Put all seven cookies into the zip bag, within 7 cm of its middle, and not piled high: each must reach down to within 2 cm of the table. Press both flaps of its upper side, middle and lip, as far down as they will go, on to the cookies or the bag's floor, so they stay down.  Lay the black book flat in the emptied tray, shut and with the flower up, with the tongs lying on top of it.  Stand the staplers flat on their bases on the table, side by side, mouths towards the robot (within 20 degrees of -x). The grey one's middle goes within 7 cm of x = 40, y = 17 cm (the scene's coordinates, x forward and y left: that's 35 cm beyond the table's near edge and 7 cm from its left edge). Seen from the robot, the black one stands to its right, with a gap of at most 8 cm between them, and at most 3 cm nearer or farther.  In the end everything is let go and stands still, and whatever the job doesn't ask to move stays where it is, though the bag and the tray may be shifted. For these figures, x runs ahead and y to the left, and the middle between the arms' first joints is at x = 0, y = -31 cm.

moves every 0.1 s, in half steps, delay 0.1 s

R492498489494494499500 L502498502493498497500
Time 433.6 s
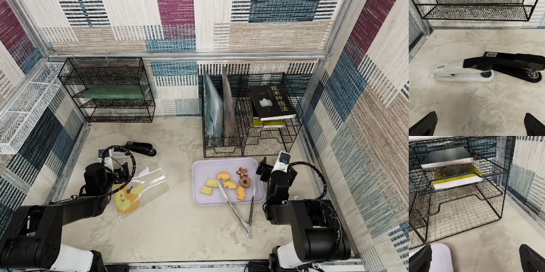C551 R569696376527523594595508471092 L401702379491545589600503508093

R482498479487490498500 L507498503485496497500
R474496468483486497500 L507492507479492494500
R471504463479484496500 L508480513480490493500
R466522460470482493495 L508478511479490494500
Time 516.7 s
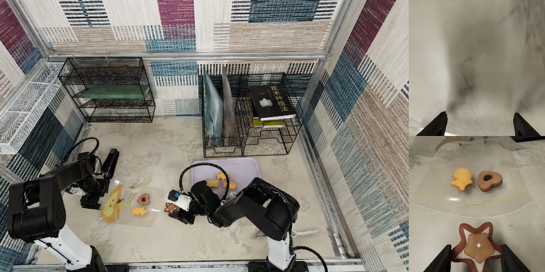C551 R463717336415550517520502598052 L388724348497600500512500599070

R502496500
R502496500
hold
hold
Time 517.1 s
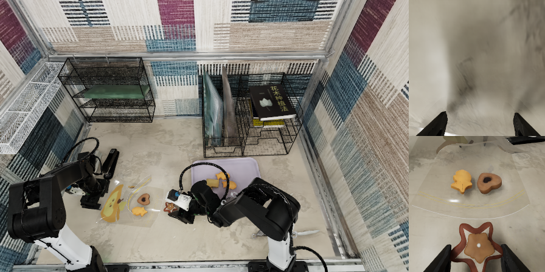C551 R463716336415550517520501598052 L388724348497600500512500599070

R502504498
R502504498
R502504498
hold
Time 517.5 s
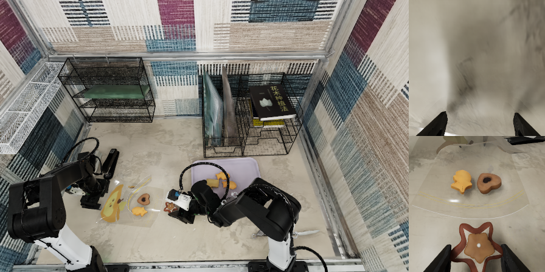C551 R463716336415550517520501598052 L388724348497600500512500599070

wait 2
R474518503495498497490
R450534507489496494490
R454534506489496494490
R457548498484496493490
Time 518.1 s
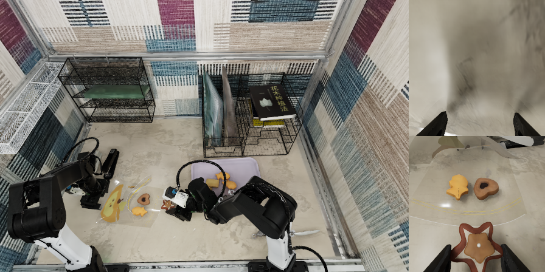C551 R457716340415550516520501598052 L388724348497600500512500599070

R461554489482496491490
R456548492484496493490
R460542491489498494490
R464534491491498496490
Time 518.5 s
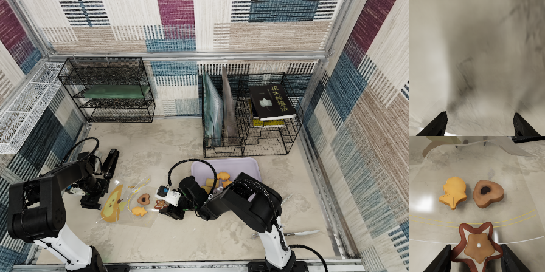C551 R451720341415552513517505598052 L388724348497600500512500599070

R464532492491500496490
R460530495491502494490
R457528498493502493490
R451528501493504493490
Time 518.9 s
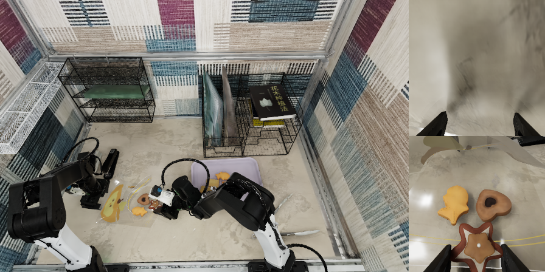C551 R443720341415551511516505599052 L388724348497600500512500599070

R449532501493504493490
R469536498492504491490
R487538494492504491490
R501538494492504491514
